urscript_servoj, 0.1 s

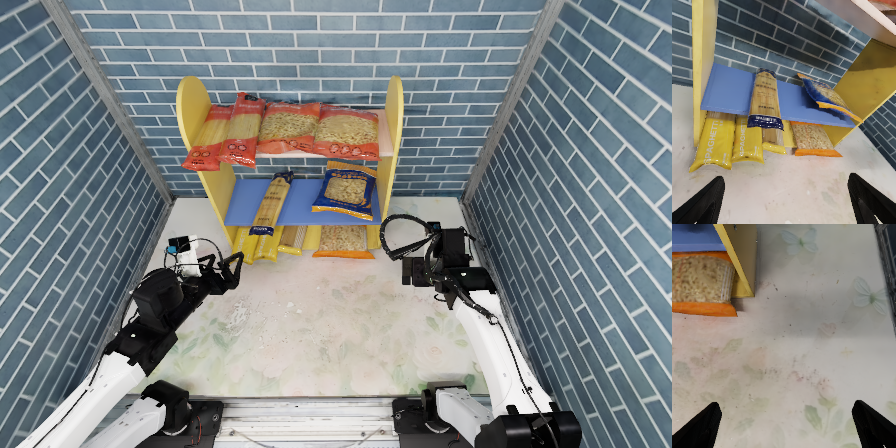R joints 3 63 55 -44 2 1, 299 -296 199, 62 0 -79, 0 -100 0, 92. L joints -20 42 30 0 1 -25, 292 195 259, 91 -35 -21, -24 -88 41, 91. Camera -123 -65 881, 64 -1 -77, -1 -100 0
servoj([0.0458, 1.0961, 0.9685, -0.7702, 0.0332, 0.0242]) # right
rq_move(2) # right
servoj([-0.3514, 0.7404, 0.5253, 0.0050, 0.0200, -0.4384]) # left
rq_move(5) # left

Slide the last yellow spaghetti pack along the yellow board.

halt
